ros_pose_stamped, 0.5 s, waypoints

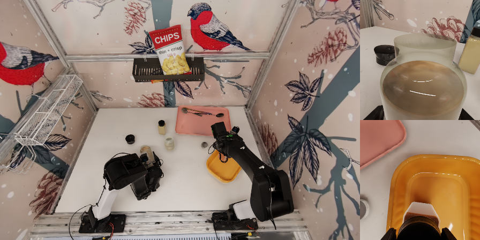R 318 -302 118, 40 -33 -86, -65 -76 -1, 43. L 322 131 44, 95 30 -10, 31 -94 10, 69. Camera -124 -55 883, 65 0 -76, -2 -100 -1
right_pose: {position: {x: 0.3183, y: -0.3022, z: 0.1181}, orientation: {x: 0.904, y: -0.334, z: 0.253, w: 0.086}}
right_gripper: {position: 0.0428}
left_pose: {position: {x: 0.3223, y: 0.1312, z: 0.0438}, orientation: {x: -0.726, y: -0.151, z: -0.667, w: 0.071}}
left_gripper: {position: 0.0691}

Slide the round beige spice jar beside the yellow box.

right_pose: {position: {x: 0.3155, y: -0.3028, z: 0.1031}, orientation: {x: 0.909, y: -0.327, z: 0.243, w: 0.090}}
right_gripper: {position: 0.0288}
left_pose: {position: {x: 0.3127, y: 0.0965, z: 0.0459}, orientation: {x: -0.736, y: -0.107, z: -0.668, w: 0.036}}
left_gripper: {position: 0.0473}
